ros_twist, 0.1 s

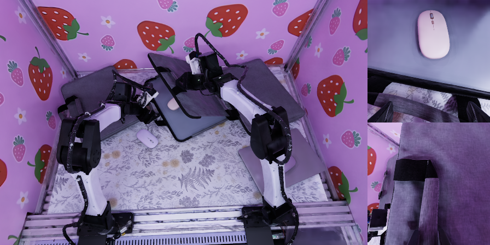R 514 5 189, 45 71 -54, 36 -70 -62, 20. L 466 137 64, 39 -59 -71, -81 -59 4, 81. Camera -89 5 910, 49 -1 -87, -4 -100 -2

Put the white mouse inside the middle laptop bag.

right_twist: {linear: {x: 0.000, y: 0.000, z: 0.000}, angular: {x: 0.00, y: 0.00, z: 0.00}}
right_gripper: {position: 0.000}
left_twist: {linear: {x: -0.076, y: 0.001, z: 0.037}, angular: {x: 0.01, y: -0.02, z: 1.05}}
left_gripper: {position: 0.082}
